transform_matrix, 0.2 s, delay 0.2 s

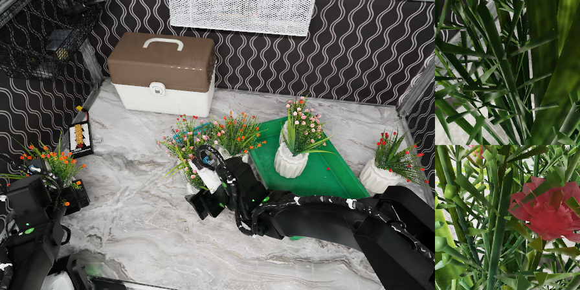R 275 69 86, 45 68 -58, 83 -56 -1, 91. L 215 434 73, 69 43 -58, 52 -85 -1, 92. Camera -75 -21 720, 61 9 -79, 14 -99 0
right matrix: 0.329 0.828 0.454 0.275 0.476 -0.560 0.678 0.069 0.816 -0.007 -0.578 0.086; gripper: 0.091
left matrix: 0.494 0.525 0.693 0.215 0.297 -0.851 0.433 0.434 0.817 -0.008 -0.577 0.073; gripper: 0.092

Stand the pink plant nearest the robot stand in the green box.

right matrix: 0.285 0.835 0.471 0.279 0.434 -0.551 0.713 0.072 0.855 0.002 -0.519 0.113; gripper: 0.050
left matrix: 0.496 0.508 0.704 0.216 0.294 -0.861 0.414 0.431 0.817 0.001 -0.577 0.068; gripper: 0.100
